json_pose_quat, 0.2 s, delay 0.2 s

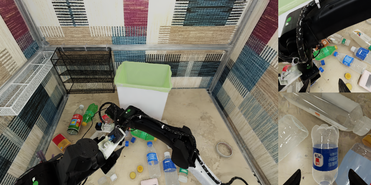R 306 165 92, 3 39 -92, 99 -11 -1, 72. L 172 121 300, 66 -57 -50, -73 -65 -22, 40. Camera -64 62 804, 70 -5 -71, -5 -100 1
{"right": {"position": [0.306, 0.165, 0.092], "rotation": [0.137, -0.732, -0.652, -0.145], "gripper": 0.072}, "left": {"position": [0.172, 0.121, 0.300], "rotation": [0.111, 0.765, -0.404, 0.489], "gripper": 0.040}}

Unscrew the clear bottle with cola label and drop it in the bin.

{"right": {"position": [0.308, 0.185, 0.046], "rotation": [0.134, -0.731, -0.652, -0.149], "gripper": 0.071}, "left": {"position": [0.171, 0.121, 0.300], "rotation": [0.111, 0.765, -0.405, 0.489], "gripper": 0.041}}
